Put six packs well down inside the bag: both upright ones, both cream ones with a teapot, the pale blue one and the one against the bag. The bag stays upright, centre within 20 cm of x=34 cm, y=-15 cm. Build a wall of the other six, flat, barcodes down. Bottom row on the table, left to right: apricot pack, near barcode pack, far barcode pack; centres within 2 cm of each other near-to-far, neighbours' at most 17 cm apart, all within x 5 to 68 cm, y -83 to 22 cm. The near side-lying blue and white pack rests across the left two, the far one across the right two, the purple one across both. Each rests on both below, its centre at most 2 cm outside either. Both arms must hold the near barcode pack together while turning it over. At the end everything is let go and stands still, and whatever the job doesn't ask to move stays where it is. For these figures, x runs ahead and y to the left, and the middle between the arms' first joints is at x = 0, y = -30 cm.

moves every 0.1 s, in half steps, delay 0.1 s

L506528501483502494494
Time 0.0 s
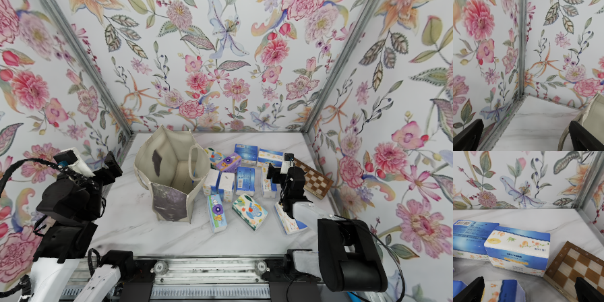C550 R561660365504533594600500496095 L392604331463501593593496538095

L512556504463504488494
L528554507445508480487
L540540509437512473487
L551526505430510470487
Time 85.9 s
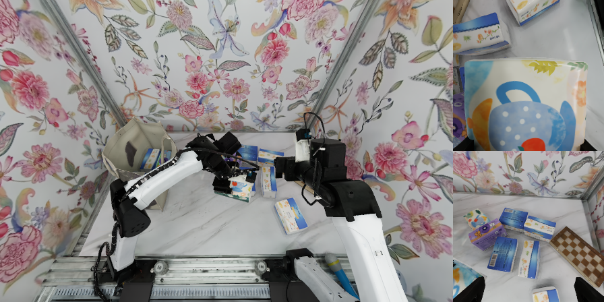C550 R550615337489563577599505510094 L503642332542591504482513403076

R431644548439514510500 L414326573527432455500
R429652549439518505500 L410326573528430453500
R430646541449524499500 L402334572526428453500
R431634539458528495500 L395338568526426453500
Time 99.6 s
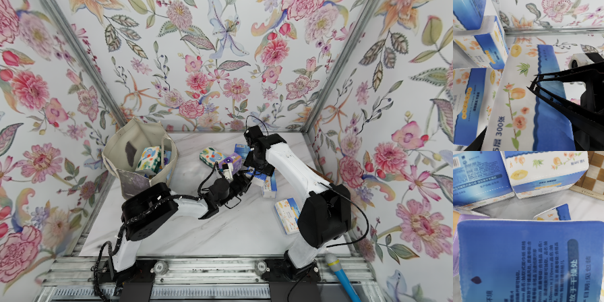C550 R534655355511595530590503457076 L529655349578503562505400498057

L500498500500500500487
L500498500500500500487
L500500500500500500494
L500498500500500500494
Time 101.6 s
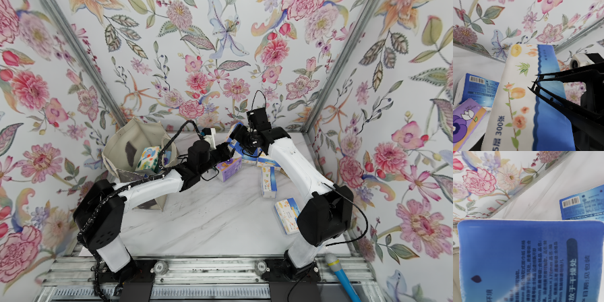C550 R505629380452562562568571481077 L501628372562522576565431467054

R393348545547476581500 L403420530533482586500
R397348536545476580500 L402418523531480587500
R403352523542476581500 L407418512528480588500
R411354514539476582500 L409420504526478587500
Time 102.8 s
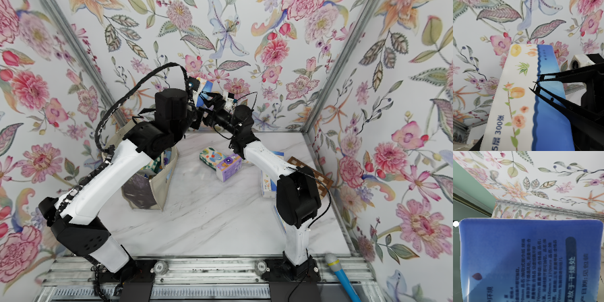C550 R468582384422460547468591525077 L467581375507523597591538484054

R470388443520490568500 L449414432512482580500
R474396440516490566500 L452416425508482578500
R476402432514492565500 L457418416505482579500
R478406428511494563500 L458420410504482578500
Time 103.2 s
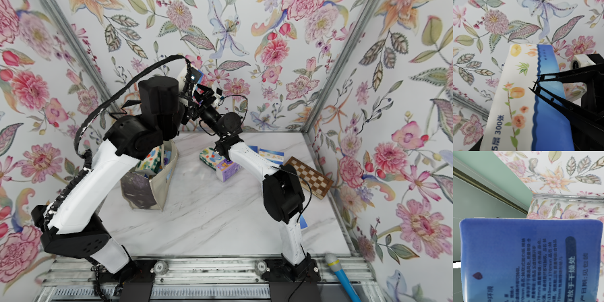C550 R461565374436432536438573528077 L460565365492514599575567496054

R482416424508496560500 L462426405502484577500
R482424424505498556500 L464430402498484575500
R481428417503500553500 L470432394498486571500
R479430411503500548500 L477430390498488566500
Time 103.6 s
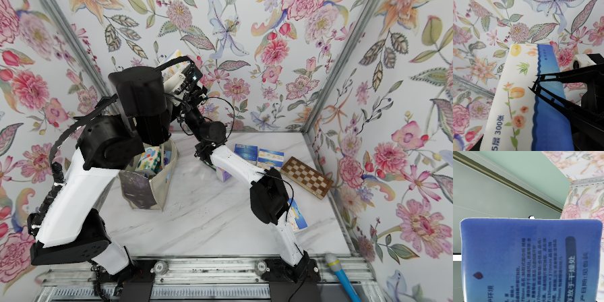C550 R455550358460413529416548526077 L456550349482505598550587504054

R485444423502500541500 L488444403497492555500
R488456434501500534500 L497452416498496544500
R493474456500502522500 L505472440498498530500
R495484470499502515500 L510482458499502520500
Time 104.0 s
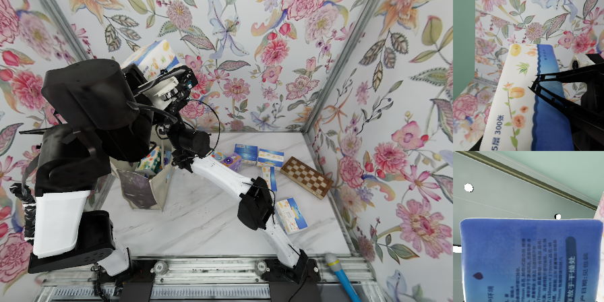C550 R453540343479406526407527523077 L453540334478499598529595507054

R496496491499504506500 L513492478499502511500
R495502502 L513498491500504504500
R496504507499506497519 L513502496
R493506510500504496519 L513502497
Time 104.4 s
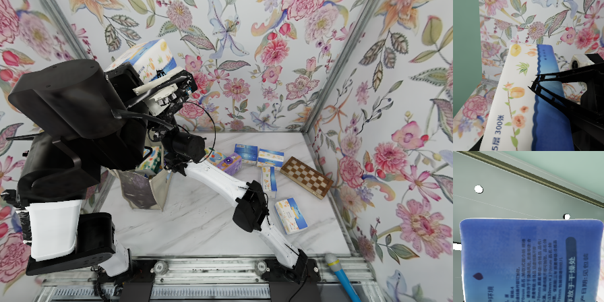C550 R453538340483405526405523523082 L454538332478499598525597507054

R495506511500504496512 L512502499
R493506510500504496500 L504498497
R488510510498504495500
R487510509 L499496497
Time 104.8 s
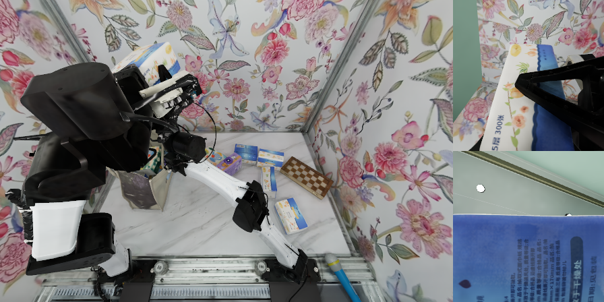C550 R454538340484404525405522524094 L456540332479499598522597505054

R489508508 L494492495503502495500
R489508508 L494492495503502495500
R487508507 L493492496503502495500
R488508505 L493492496
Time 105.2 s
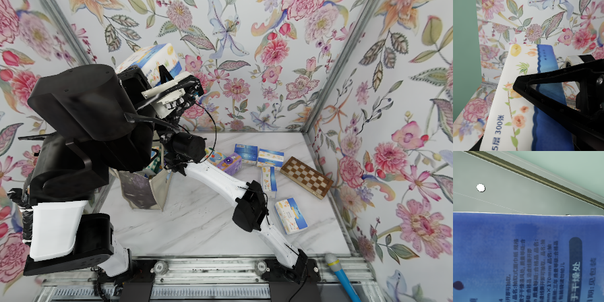C550 R454538340484404525406522525094 L456540332479499598523597506054

R488506505 L496494498
R491506504
R494506504
R495504502 L504502502
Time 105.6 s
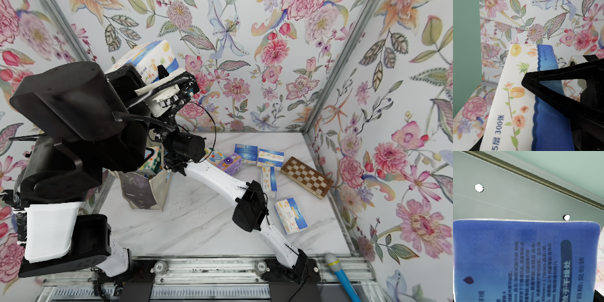C550 R453538341483405526406523525094 L455539331479499598525597507054

R495504502 L505502503
R495504502 L504502502
R496504503 L504502502
R496504503 L504502502
R496504503 L504502502
R496504503 L504502502
R496504503 L504502502
R496504503 L504502502
R496504503
R497502501
R497502501
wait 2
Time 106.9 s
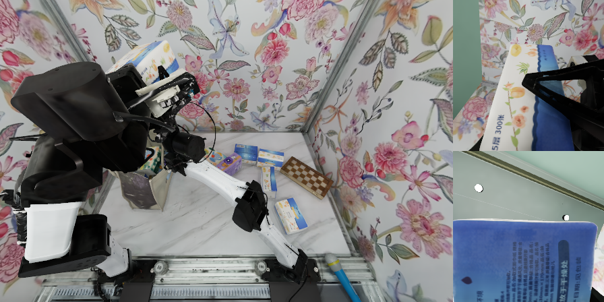C550 R453539341483405526406523525094 L455539331479499598524597506054

hold
R508504493503500504500
R518508487505500507500
R520524483504500506500
R519532480 L503496499
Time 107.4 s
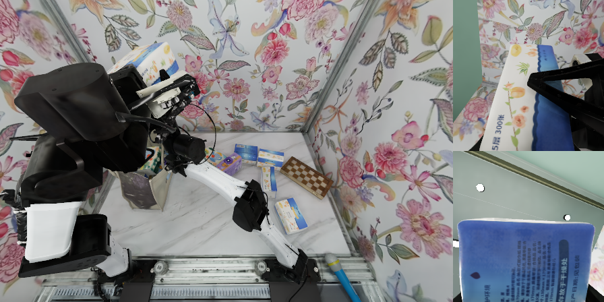C550 R454542341484404525406522526094 L455540332479499598522597506054

R510542480500504496500 L501494498501500494500
R500548482499506488500 L501494498502500492500
R497544496495516473500 L501496498501500494500
R516522495500526469500 L498506499
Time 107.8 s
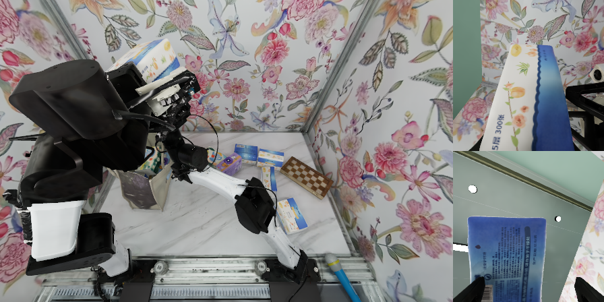C550 R447560345470410533411539525094 L456537331482498598527596507054

R563474491509538469500 L496510500497494505500
R597432486520544470500 L493510501496494507500
R613432498525552463500 L491508500496494507500
R608454507524554452500 L491508500497494505500
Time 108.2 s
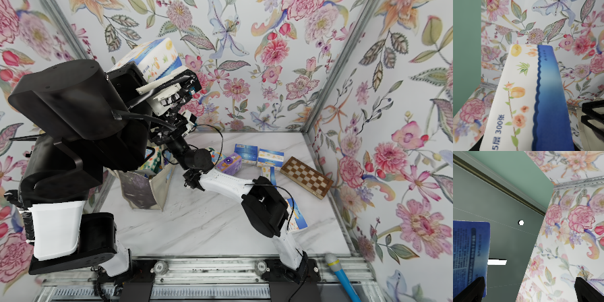C550 R449569350450425543433565536094 L456538332482498598527596506054

R598492511521552439500 L494504499498496504500
R592516512519552431500 L496502500
R597530508519546427500 L502504501498500504500
R602534502521544426500 L507506504499502506500
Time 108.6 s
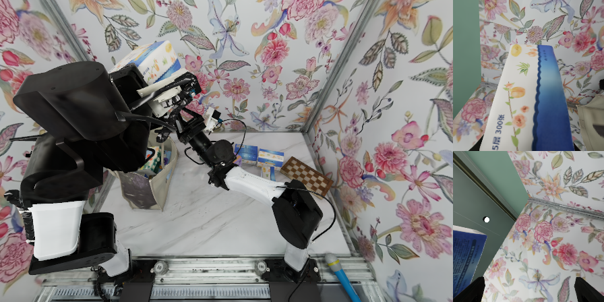C550 R461582357434449556475584548094 L456539331481499598525597506054

R606540493520536425500 L524520510494508517500
R605544487520532425500 L537532516489514526500
R606548479516526423500 L548554520486522538500
R605552472514522422500 L560574523481530547500
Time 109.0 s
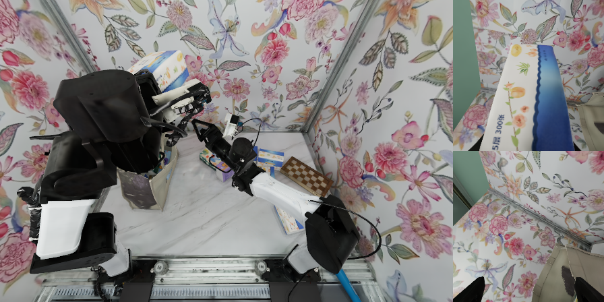C550 R477599359428482567522586546094 L461544334484502599514599500055

R609550465512516423500 L571596524479538547500
R609550460511512425500 L572592522480542535500
R610548454507506428500 L566594515483546525500
R610548450504504428500 L562592511485548517500
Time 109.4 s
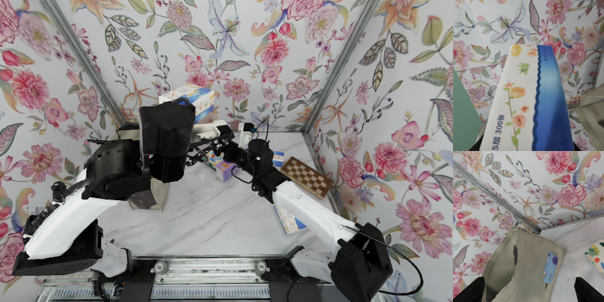C550 R494615355431516571557572539094 L475568338500517599480597484055

R611546443501500431500 L560590505487552507500
R612544437498498432500 L562586502489554499500
R612544433495494433500 L564584496493556492500
R613546431493492434500 L568582494496558487500
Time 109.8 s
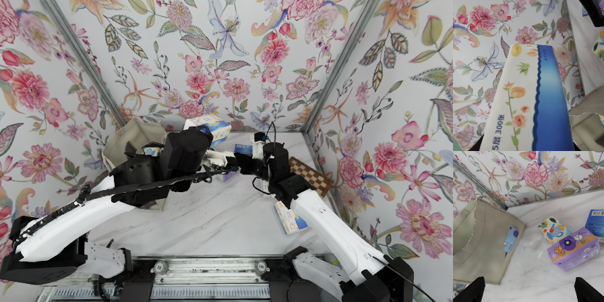C550 R512630346442548566579551532094 L483592339519532593464590477055

R612542428491490437500 L572580491499558484500
R612536428489490441500 L572576491502560479500
R612532428487488445500 L572572486505560476500
R611530430485488445500 L570568486508562475500
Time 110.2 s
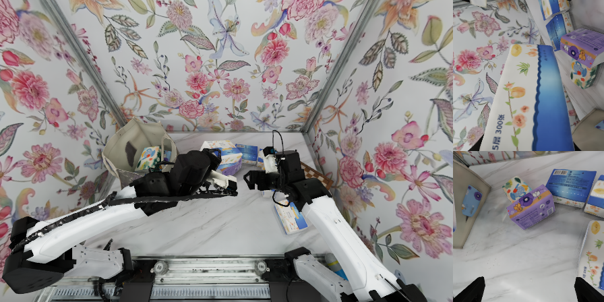C550 R530645334459575552591531527094 L491618338541542581456587477055

R613532431482486446500 L566562479512562472500
R614532432479486447500 L563558476515562470500
R618534429475484447500 L555558467516562468500
R617540426470484449500 L546558461518562469500
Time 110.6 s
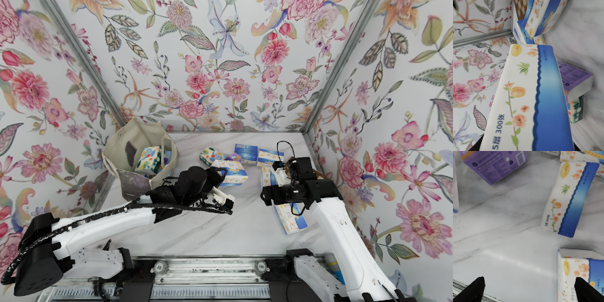C550 R548655320476592532595517525094 L496642334561544566454587483055

R613544425464484455500 L532566458518556473500
R612548424460484460500 L520576456517552475500
R595540435467488468500 L512570463515540479500
R579530450473488473500 L509558473517532479500
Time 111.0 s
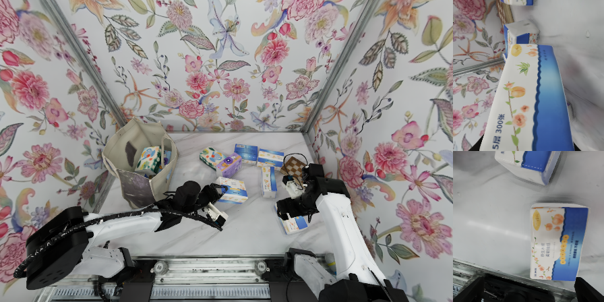C550 R563665307489599505597510524094 L495666327574545550454588489054

R556512472488488479500 L514536485516522481500
R543500490498490481500 L516526495515516483500
R530492506508492484500 L516508499514512485500
R523490512510494485500 L510512498510510489500
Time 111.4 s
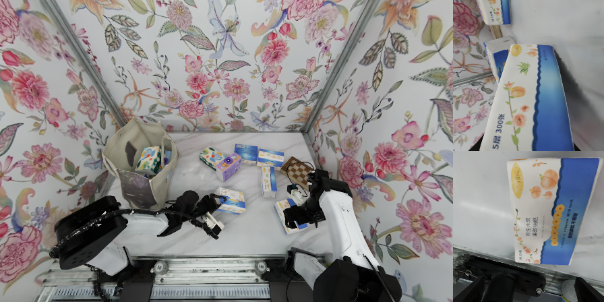C550 R568668301493600494596509526094 L495676325579541545456590494054

R521490515511494487500 L503510495507508495500
R519488516513496488500 L501508494504508497500
R519488516513496488500 L498504495503506499500
R519488516513496488500 L498504495503506499500
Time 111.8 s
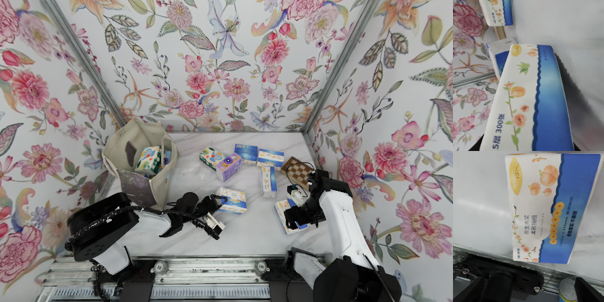C550 R569668301494600493596508527094 L496677325580539545458591496055

R516488517513498488500 L499504493503506499540
R513490518513498493500 L498504495503506499540
R508492515510500494500 L500500496503506499524
R505494512506500496500 L503494499
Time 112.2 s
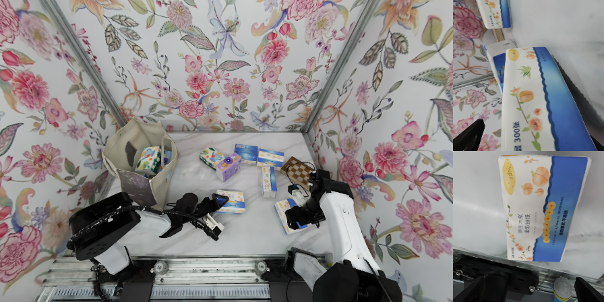C550 R570667302498600497596503529094 L495679325581540544458591496093

R502494510 L504492502
R501494507 L502494501
R500496504 L502494501
L501494503
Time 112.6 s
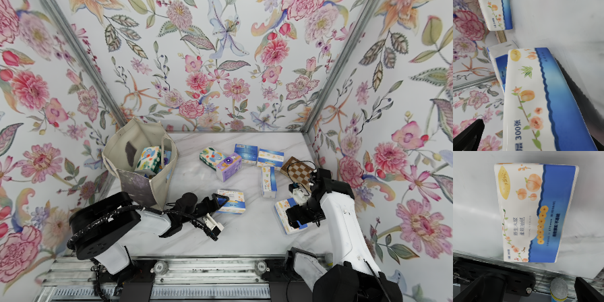C550 R571666303499600499596501529094 L496678325582538543459591498093

L503498499501502498500
L504504497
L487510496500504500500
L468518493
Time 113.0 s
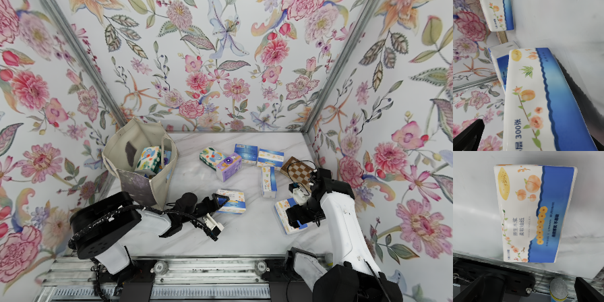C550 R571666303499600499596501529094 L496678324583537542459591499093

L444512497
L431500499500500500500
L441486502503498499500
L457472501504498496500
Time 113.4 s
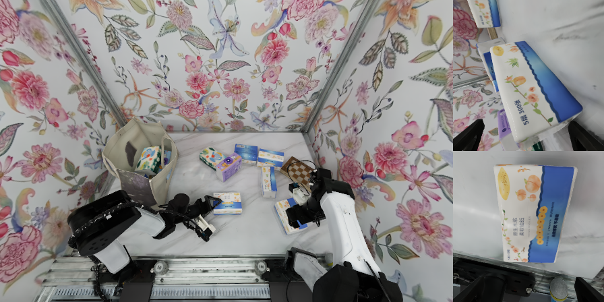C550 R571666303499600499596501528094 L484682325581540543457590496094

L481478497
L493490496
L500494496
L500494496
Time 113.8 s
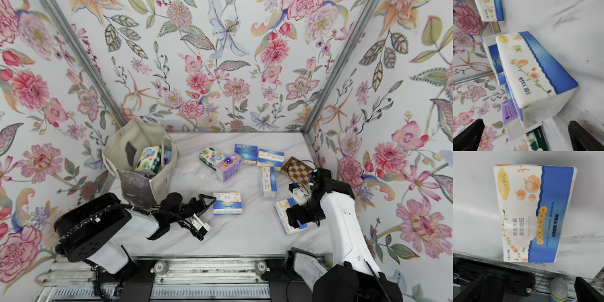C550 R571666303499600499596501528094 L482680325581538544458591498094

L499494497
L499494497
L499496497
hold
L497506496
